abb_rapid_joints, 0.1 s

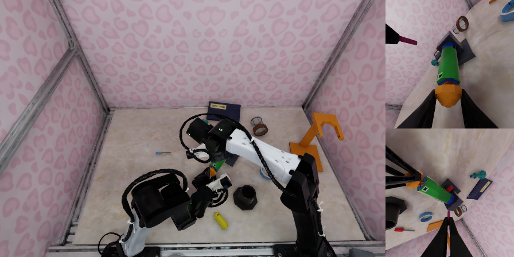R joints 50 120 115 -74 29 -54, 349 -20 176, 47 -18 -86, 87 22 43, 4. L joints -59 115 29 71 -36 38, 299 7 65, 91 -35 -23, -40 -58 -71, 43. Camera -108 85 871, 63 -1 -78, -1 -100 0
T_ROB_R: MoveAbsJ [49.7,119.5,114.6,-73.9,29.2,-53.8], vmax, fine, tool0;
T_ROB_R: g_MoveTo 3.9;
T_ROB_L: MoveAbsJ [-58.8,115.4,28.7,71.4,-36.3,38.0], vmax, fine, tool0;
T_ROB_L: g_MoveTo 43.3;

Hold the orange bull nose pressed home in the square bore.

T_ROB_R: g_MoveTo 0.0;
T_ROB_L: MoveAbsJ [-58.6,116.1,29.7,71.1,-36.1,38.1], vmax, fine, tool0;
T_ROB_L: g_MoveTo 0.0;
